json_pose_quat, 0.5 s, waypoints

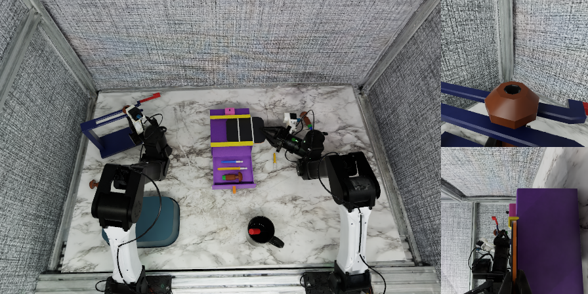R 506 -114 79, 52 86 -1, 0 -1 -100, 4. L 539 353 133, 75 66 -2, 66 -75 -2, 21. Camera 32 49 914, 44 -1 -90, -2 -100 0
{"right": {"position": [0.506, -0.114, 0.079], "rotation": [0.678, -0.685, 0.189, -0.190], "gripper": 0.004}, "left": {"position": [0.539, 0.353, 0.133], "rotation": [0.252, -0.671, -0.244, -0.654], "gripper": 0.021}}

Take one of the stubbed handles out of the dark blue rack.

{"right": {"position": [0.508, -0.094, 0.079], "rotation": [0.679, -0.685, 0.186, -0.187], "gripper": 0.000}, "left": {"position": [0.541, 0.348, 0.129], "rotation": [0.246, -0.663, -0.251, -0.661], "gripper": 0.000}}
